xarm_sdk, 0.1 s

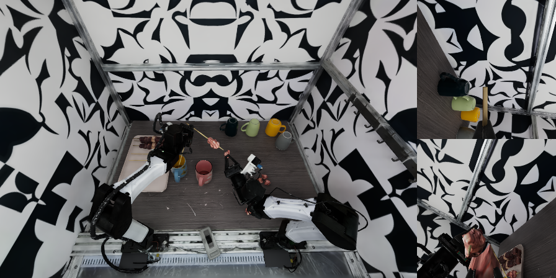R 283 -59 262, 93 33 15, 29 -41 -87, 16. L 446 105 279, 91 -33 -25, 20 -18 96, 3. Camera -128 41 909, 62 -2 -78, -2 -100 1
right.set_servo_cartesian([283.2, -59.4, 261.7, -80.2, -28.6, -75.0])
right.set_gripper_position(148)
left.set_servo_cartesian([446.3, 105.1, 279.1, 104.7, -5.8, 68.5])
left.set_gripper_position(25)

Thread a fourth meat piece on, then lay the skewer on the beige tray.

right.set_servo_cartesian([281.2, -59.0, 278.0, -77.5, -27.1, -76.8])
right.set_gripper_position(120)
left.set_servo_cartesian([446.4, 105.0, 278.9, 104.7, -5.8, 68.5])
left.set_gripper_position(0)
